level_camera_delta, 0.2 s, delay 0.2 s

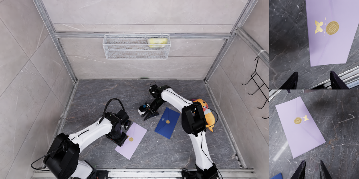R 70 826 444, -59 72 -37, -52 2 86, 25. L -91 837 293, 7 100 -6, 83 -9 -55, 55. Camera 905, 1 77 64, 100 -1 0

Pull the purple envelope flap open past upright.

R481528468493477508499 L500500500500500500499
